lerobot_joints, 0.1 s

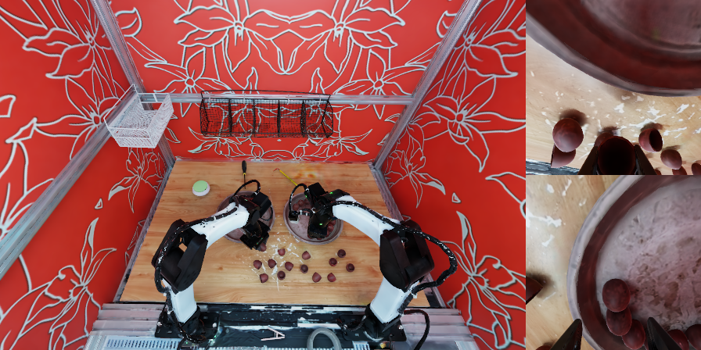R joints 26 104 76 -55 -1 -50, 317 -146 65, 8 6 -99, 97 -25 7, 50. L joints -34 105 75 -57 16 -82, 251 66 61, -11 -26 -96, 73 -67 10, 29. Camera -92 60 861, 66 0 -75, 1 -100 1
{"right_j1.pos": 25.9, "right_j2.pos": 104.2, "right_j3.pos": 76.3, "right_j4.pos": -55.4, "right_j5.pos": -0.9, "right_j6.pos": -50.2, "right_grip.pos": 52, "left_j1.pos": -34.4, "left_j2.pos": 105.1, "left_j3.pos": 74.8, "left_j4.pos": -56.5, "left_j5.pos": 15.8, "left_j6.pos": -82.5, "left_grip.pos": 30}

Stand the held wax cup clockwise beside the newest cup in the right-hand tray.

{"right_j1.pos": 26.2, "right_j2.pos": 99.8, "right_j3.pos": 72.4, "right_j4.pos": -50.7, "right_j5.pos": -9.2, "right_j6.pos": -42.1, "right_grip.pos": 54, "left_j1.pos": -33.3, "left_j2.pos": 100.6, "left_j3.pos": 72.5, "left_j4.pos": -54.9, "left_j5.pos": 18.0, "left_j6.pos": -82.7, "left_grip.pos": 24}
